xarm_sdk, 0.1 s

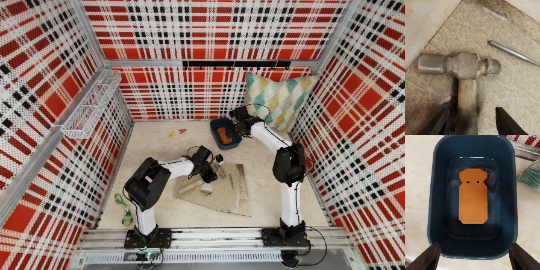R 522 -120 137, 51 17 -84, 31 -95 0, 75. L 296 6 48, 16 -53 -84, -88 -45 12, 49. Camera -123 75 884, 64 -1 -76, -1 -100 1
right.set_servo_cartesian([522.3, -120.0, 137.2, 180.0, -32.5, 18.1])
right.set_gripper_position(733)
left.set_servo_cartesian([296.2, 5.8, 47.9, 171.8, -32.5, -58.5])
left.set_gripper_position(485)

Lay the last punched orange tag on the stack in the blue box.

right.set_servo_cartesian([481.8, -132.4, 153.1, 179.8, -33.5, 17.8])
right.set_gripper_position(725)
left.set_servo_cartesian([291.7, 14.1, 88.6, 172.5, -32.5, -58.4])
left.set_gripper_position(487)
